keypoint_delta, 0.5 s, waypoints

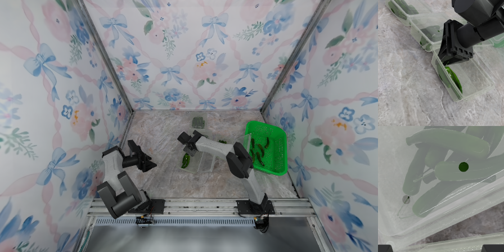R -9 867 447, 1 89 45, 82 25 -51, 27. L -219 758 331, 80 41 44, 59 -39 -71, 74. Camera 886, 0 78 62, 100 1 0

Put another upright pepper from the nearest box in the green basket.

R501500499513505493494498504 L500500500503498497498501504
